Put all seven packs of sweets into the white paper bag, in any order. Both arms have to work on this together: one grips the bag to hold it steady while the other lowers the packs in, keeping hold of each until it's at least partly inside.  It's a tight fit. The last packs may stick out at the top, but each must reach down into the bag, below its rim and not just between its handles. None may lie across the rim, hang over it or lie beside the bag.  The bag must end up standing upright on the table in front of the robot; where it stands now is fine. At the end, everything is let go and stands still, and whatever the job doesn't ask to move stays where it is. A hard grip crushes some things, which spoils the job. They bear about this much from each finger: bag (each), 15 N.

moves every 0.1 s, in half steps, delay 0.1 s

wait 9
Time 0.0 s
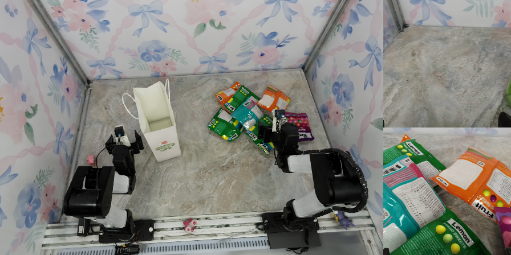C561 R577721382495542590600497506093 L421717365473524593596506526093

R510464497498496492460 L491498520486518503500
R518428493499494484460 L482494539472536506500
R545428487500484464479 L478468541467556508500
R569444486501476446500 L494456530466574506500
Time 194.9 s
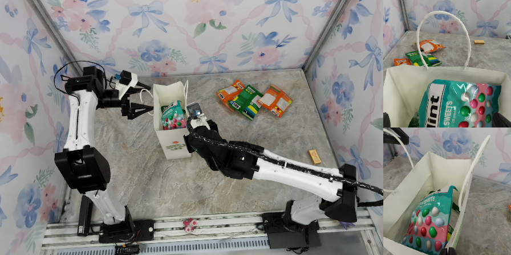C561 R493660347461539583590498543003 L459660370595525519520498402083

hold
hold
hold
hold
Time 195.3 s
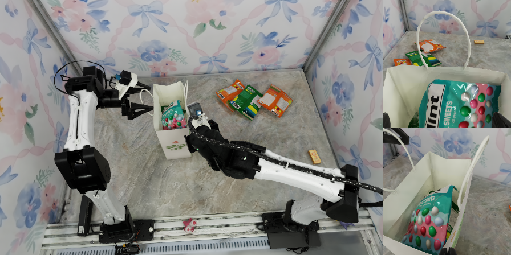C561 R493660347460539583590498544003 L459660370595525519520498402083

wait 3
R548514495507492484540
R599532488512484467540
R623552519519486449530
R611550554523488441510
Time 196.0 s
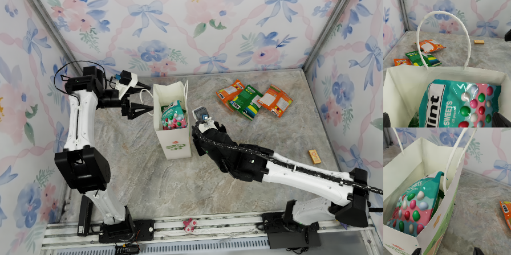C561 R503665347462541583588488546045 L459660370595525519520498402083

R579562591524492435505
R560584606520492429500
R558586606516492431500
R562582606514492433500
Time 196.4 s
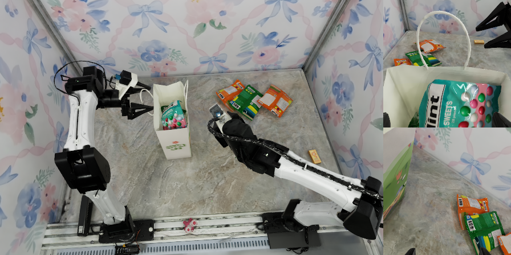C561 R521676361477543587579457543052 L459660370595525519520498402083

R572578598510492436500
R581572593510490438500
R589572583506490438500
R596574576504490438500
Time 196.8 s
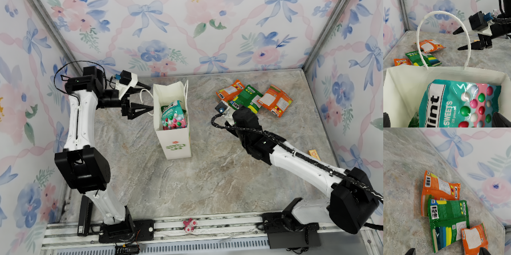C561 R537690377493546589562432540052 L459660370595525519520498402083

R602574564500490438500
R609574556497490440500
R616572545495490440500
R618570539493490440500
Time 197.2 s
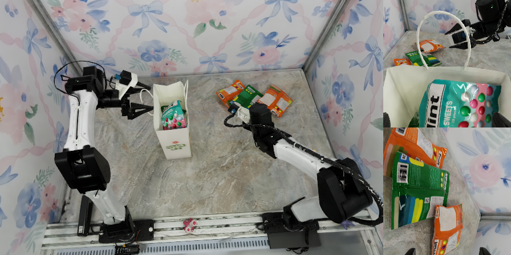C561 R558703386508548587539418542052 L459660370595525519520498402083

R604578530493490446500
R591584527493488452500
R549580523496488468500
R517566523499488482500
